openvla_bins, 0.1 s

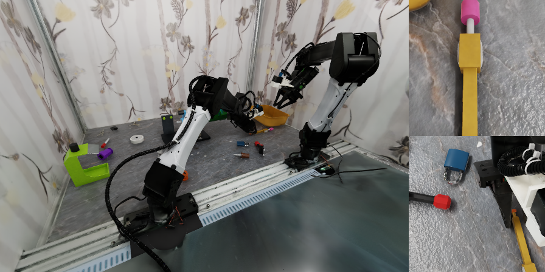R 346 -145 773, -61 73 32, -15 -50 85, 32. L 266 -30 895, 70 46 54, 33 46 -82, 26. Camera 430, 0 -88 -48

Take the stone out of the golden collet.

128 128 128 128 128 128 87 129 129 129 128 128 128 69
